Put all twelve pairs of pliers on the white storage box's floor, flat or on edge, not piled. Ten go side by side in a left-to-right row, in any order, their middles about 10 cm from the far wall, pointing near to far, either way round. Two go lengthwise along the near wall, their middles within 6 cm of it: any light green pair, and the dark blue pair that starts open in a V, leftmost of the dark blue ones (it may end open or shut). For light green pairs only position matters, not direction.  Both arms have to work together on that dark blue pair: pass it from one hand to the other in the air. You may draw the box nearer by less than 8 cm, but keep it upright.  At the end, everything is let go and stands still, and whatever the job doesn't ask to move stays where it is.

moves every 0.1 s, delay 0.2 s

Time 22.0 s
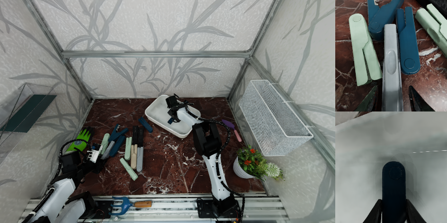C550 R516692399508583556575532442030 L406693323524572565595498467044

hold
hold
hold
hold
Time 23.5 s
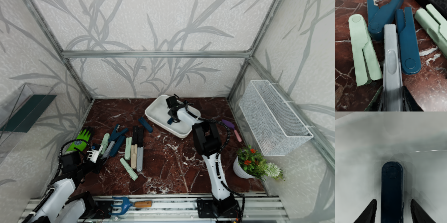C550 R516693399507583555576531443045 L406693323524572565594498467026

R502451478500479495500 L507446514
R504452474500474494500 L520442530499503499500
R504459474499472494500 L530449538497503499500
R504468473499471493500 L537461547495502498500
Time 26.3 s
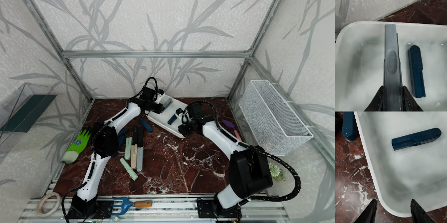C550 R523671359467584543579500561045 L490674403551572548579484441026

L501502500
L500502500
hold
hold
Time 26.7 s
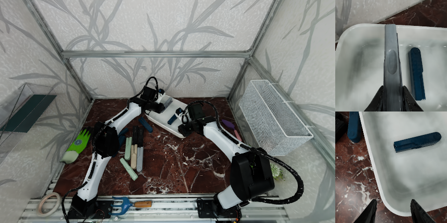C550 R522670359465583543578500562045 L491674403550571549580485441026

hold
L504512499498501497500
L509524498495502494500
L513535498493503492500
L516544496491504490500
L515542495493504492500
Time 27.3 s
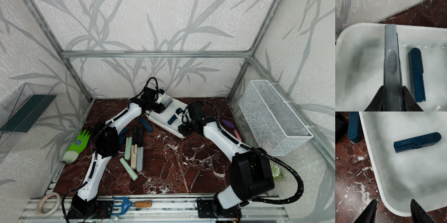C550 R522670359465583544578500562045 L492677404551571548579482442026

L514534495496503494500
L510517498500502495500
L509508499502502496500
L508505500502502496500
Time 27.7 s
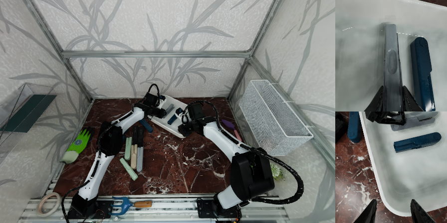C550 R522670359465583544578500562045 L494690402554573542578475443026

L509503497501502497500
L511502493500502497500
L513504490
L513503489500501498500
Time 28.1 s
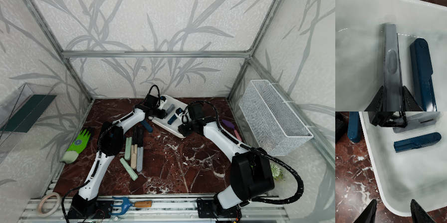C550 R522670359465583544578500562045 L496691402556571544578474442026

L511500491500500498500
L509499491500498499500
L507497491
L507497489499498500500
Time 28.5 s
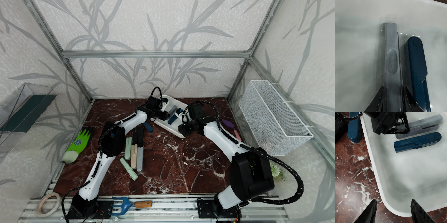C550 R522670359465583544578500562045 L499692401557570543577473442026

L506497489
L505497489
L504497490
L503497490
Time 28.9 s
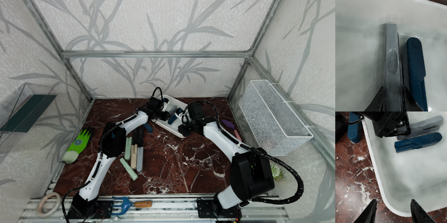C550 R522670359465583544578500562045 L501692400556570546579474444026

L502497490
L502497490
L502497491
L501497494
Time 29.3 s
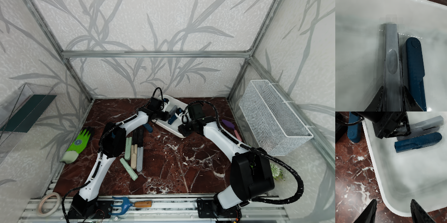C550 R522670359465583544578500562045 L501692400556569546579474444026

L499497497
L498497498
L498498499
L498498499
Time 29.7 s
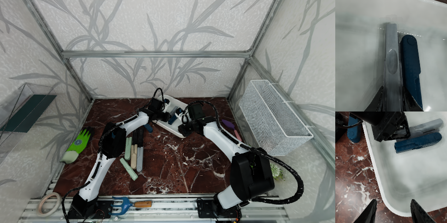C550 R522670359465583544578500562045 L502692398556570545578473444026

L499498501
L499498501
L499498502
L499498502
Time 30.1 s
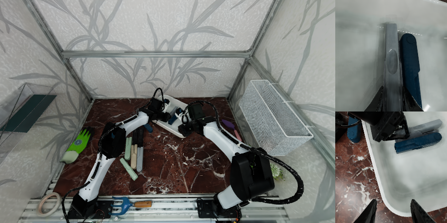C550 R522670359465583544578500562045 L502692397556571544578473444026

L499498502
hold
hold
L501498501
hold
hold
L501498501
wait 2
L500499502
L500499502501499500516
L501499502501499500516
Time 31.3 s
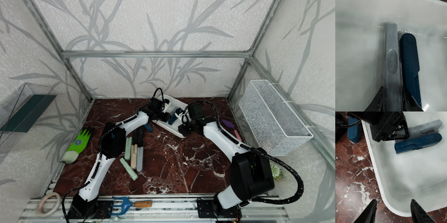C550 R522670359465583544578500562045 L502692397556571543578473444026

L501498502502499499510
L500498503
L500498503
L500499503
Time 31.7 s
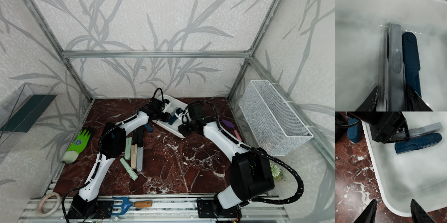C550 R522670359465583544578500562045 L502692397556571543578472444041

L497489500
L494480498
L487461492
L481446487501499501500
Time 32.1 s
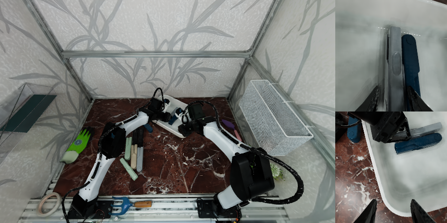C550 R522670359465583544578500562045 L502691397556570544578472444041

R490501498499500500500 L461446477502496503500
R480502496498499500500 L442453472504494504500
R463504491496499499500 L426471468504492506500
R449503488496499499500 L422479472507491506500
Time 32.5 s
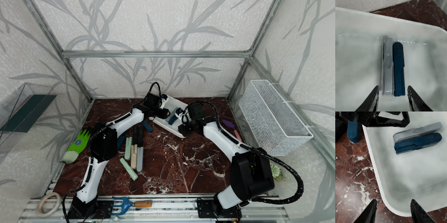C550 R521670359465583543578500562045 L497675391557568546578473444041

R438500483496500499500 L423486473508492506500
R434498479496502499500 L426490470509492507500
R435499473497503499500 L429494467509493507500
R436501469497504498500 L431498464509493507500
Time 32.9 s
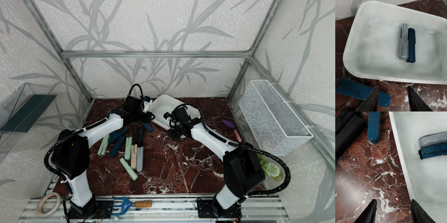C550 R500674352465586536574502568045 L468667376548570554585479452041

R440501464497504498500 L432505462508493507500
R442501462498505498500 L433511460508493508500
R446500457499505498500 L436519459507494508500
R448500455500505498500 L439524458506494508500
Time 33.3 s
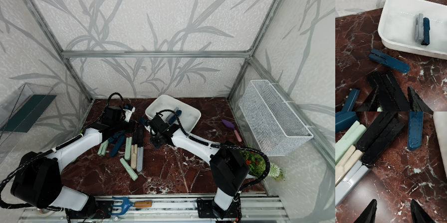C550 R477676338465588532571503571045 L445667361539568562590486459041

R452500451501505499500 L448526463506496507500
R454500449502505499500 L456525468505497507500
R463499454502506500500 L470520477504500505500
R469498460503506500500 L479516483503501504500
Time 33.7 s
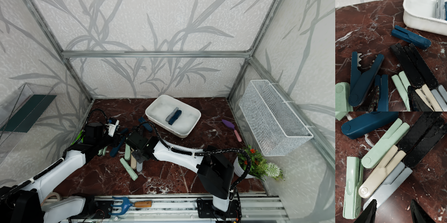C550 R459678319466589531569501573045 L426675347528567569594494467041

R480497472503506500500 L490510492502502503500
R486496480503506500500 L497507496501503502500
R493495493502506500500 L501504500500503501500
R497494501502505500500 L501504500
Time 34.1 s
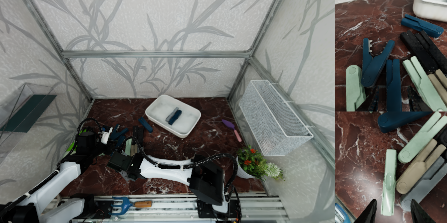C550 R450679306465588532568500573045 L420678343525566571595498468041

R499494505502504500500 L500505499
R500494505502503500500 L500505499
R499495504502503500500 L500505499
R499495504 L500505499
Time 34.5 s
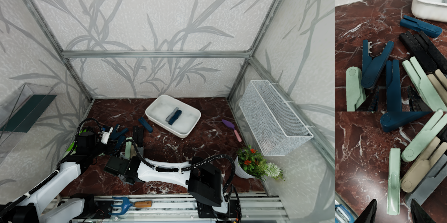C550 R449679304466588533570500571046 L420677343526565571594499467041

R499495504 L500506499
R500497503 L499505499
L499502499
L500500500
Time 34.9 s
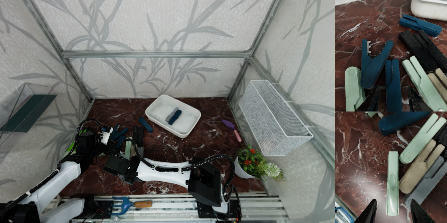C550 R449678305467587535572499569046 L420679343526566570594498466041

hold
hold
hold
hold
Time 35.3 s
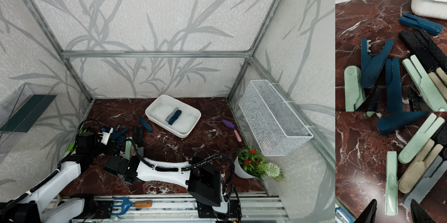C550 R449678306468588536572499569046 L420679343526566570594498466041

R502514494 L500513499501498500510
R504526489 L500525498501497500510
R505533488 L500530497500496500505
R504530490 L499525501501496500500
R498521495 L499515507504497500500
R497514499 L499507509505497500500
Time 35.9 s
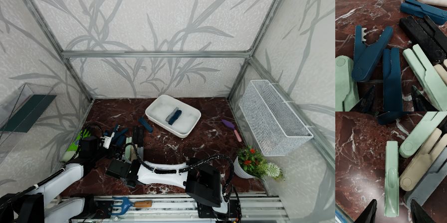C550 R451685303469588535572498569046 L420688340526569568594497467050

R498510499 L499506507505498500500
R500508499 L499505507505498500500
R502508498 L500506505503498500500
R503512498 L499503504
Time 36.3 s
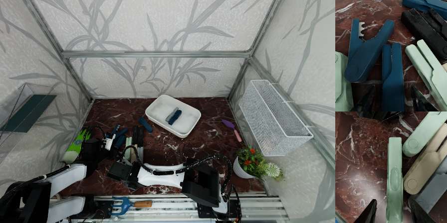C550 R450688303467588536572499569046 L420693341525567570595497468050

R504515498 L499498504503498501500
R503515498 L500498503
R503516498
R503515498
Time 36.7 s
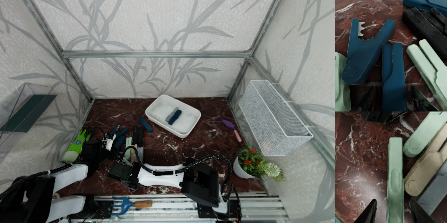C550 R450689303467587536572499569046 L420694341525566571595498468050

R503514498
R503511498
R503509498
R503507498
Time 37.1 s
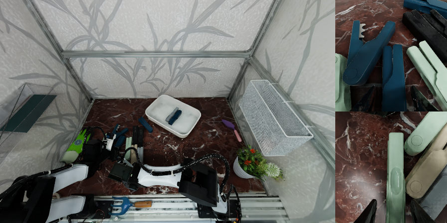C550 R450692303467587536572499569046 L420694342524565572595499469050

R504507498
R504507498
R504507498
R503506498
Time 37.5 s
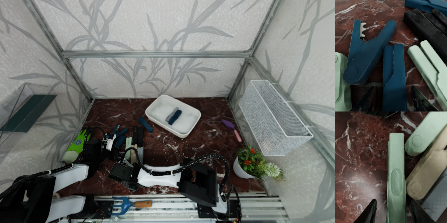C550 R450692303467587536572499569046 L420694342523566572595499470050

R501503498
hold
hold
hold
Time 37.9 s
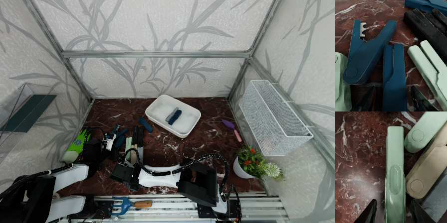C550 R451693303467588536572499569046 L420694342523566572595499470050

hold
hold
R501500500500500500474 L500500500499500500474
R501500500500500500474 L500500500499500500474
R500500500500500500486 L500500500500500500486
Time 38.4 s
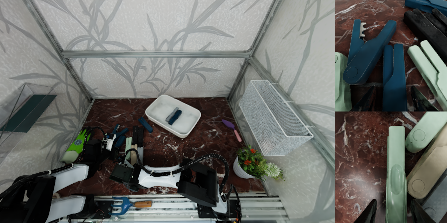C550 R451694302467587536572499569040 L420694342523566572595499470044

R500500500499500500494 L500500500500500500494
R500500500499500500494 L500500500500500500494
R500499499499500500494 L500500500500500500494
R500500500499500500504 L499500500500500500504
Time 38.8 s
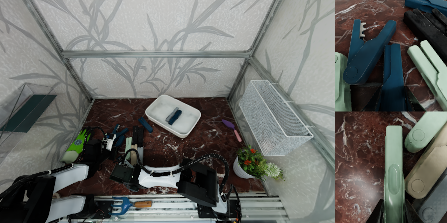C550 R451694303467587536572499569026 L420694342523566572595499470030

hold
R500489500 L500490501
R499479500 L500480502
R500459501499501500500 L501462506500501500500
R500439504499503501500 L504446513
R507423516500511504500 L512437525501503500500
R516415526500518505500 L519439531498506500500
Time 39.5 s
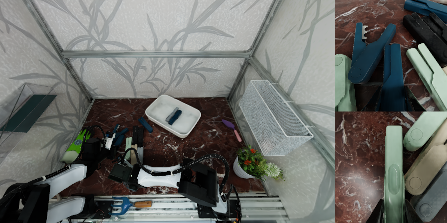C550 R451691302470589535573497569026 L420688342523566572595499470030

R531430544499526504500 L526452539496508500500
R542448558499531503500 L529463544495509500500
R551467566499532501500 L535478548495512500500
R553475566500532501500 L538484552496514500500
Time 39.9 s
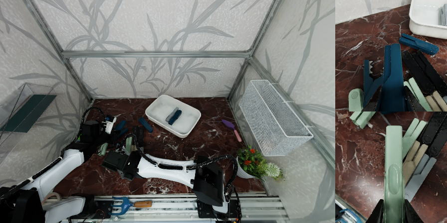C550 R453670310471587539583503556026 L426668356527563572593500465030

R551475564501530503500 L541489557499515500500
R549475563503530505500 L543491559500515499500
R551478561503529505500 L540494553501513499500
R553480560504529505500 L535495546502511499500
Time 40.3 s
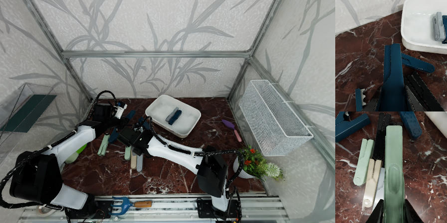C550 R469667331485589543597504525026 L438665375535567565589499454030

R555484558504528505500 L527495533502509499500
R557487557504528504500 L522495525501507499500
R559492554504528504500 L514493514501505499500
R560496553504528503500 L509493507501504499500
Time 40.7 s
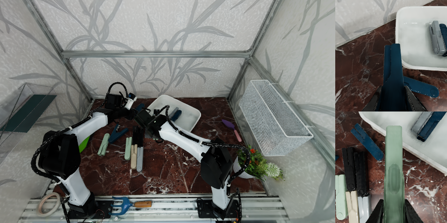C550 R489665352497588547599508490026 L448666391541567562584498446030

R560505550504528503500 L506493502501504499500
R560510550504528503500 L505492503502503499500
R552513544505526503500 L505492503502503499500
R544514539506523502500 L505491504502503499500
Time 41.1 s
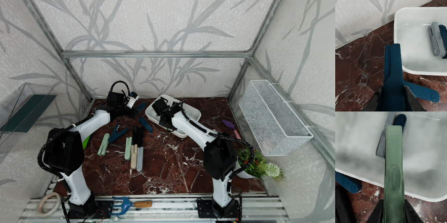C550 R509668366509589545591511461026 L450666392542568561583498445030

R530511530506517502500 L504493503502502499500
R522509524506513501500 L503496502
R512503517506508500500
R506499511505505500500
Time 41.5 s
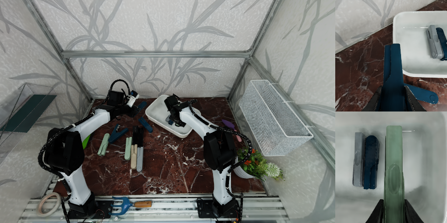C550 R521674374516588544582513444026 L451664393543566561583498444030

R505498508504503499500
R506498506503503498500
R507498505502502498500
R507499504502502498500
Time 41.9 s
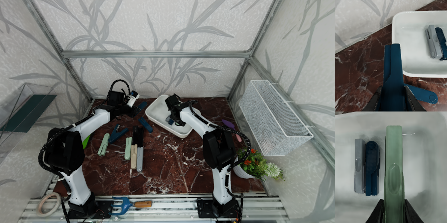C550 R521675376516587546580516442026 L451664392544566561582498443030

R506499504
R504499503
R502500501
hold
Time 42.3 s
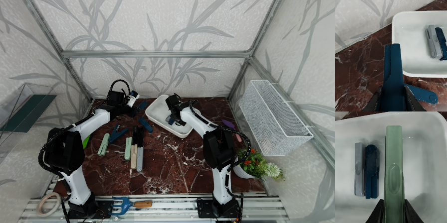C550 R523675377518586547579516441026 L451664392544566561582498443030

hold
hold
R499512504502500504500
R498523508505500508500
R497531511508500511500
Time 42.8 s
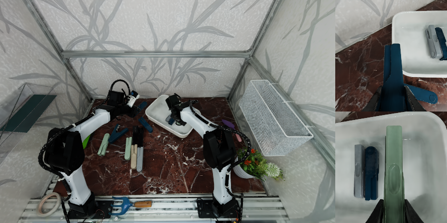C550 R523675378518586548579516440026 L451664392544566561582498443030

R493528516511500515500
R488518520512499514500
R485511523510499511500
R485502520508498508500
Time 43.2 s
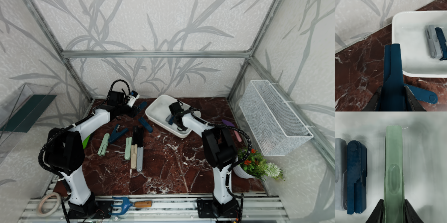C550 R526688377516586549577521439026 L451664392544566561582498443030

R488503513505498506500
R491502507503498505500
R489500507502498505500
R487501507501498504500
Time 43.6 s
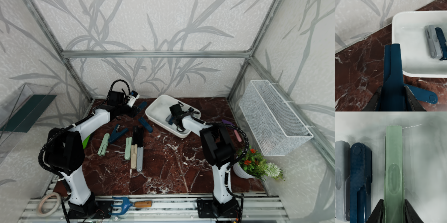C550 R524692382511583554575528441026 L451664392544566561582498443030

R485501508500498504500
R483498510501498504500
R484498508501498503500
R485499506500498503500
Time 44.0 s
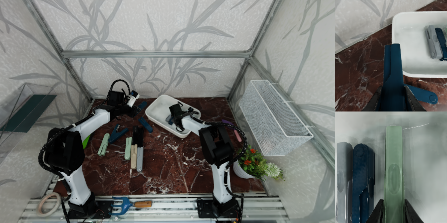C550 R522693384511583555575530441026 L451664393544566561582498443030

R484499506499498503500
R483499506499498503500
R485499503499498502500
R487500500499498502500
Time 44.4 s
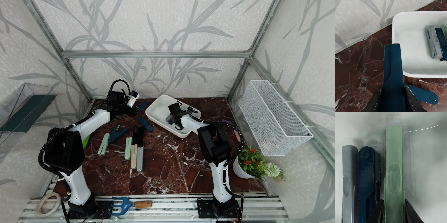C550 R521693386510582556574531441026 L451664393544566561582498443030

R490500498498498502500
R490500498498498502500
R490500498498498502500
R490500498498498502500
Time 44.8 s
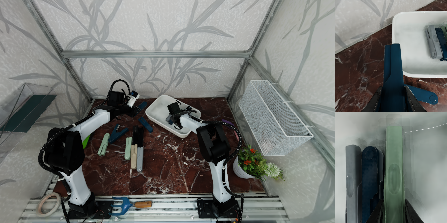C550 R520693387510582557574532441026 L451664393544566561582498443030

R491500498499498502500
R493499498
R496500499
R498500499
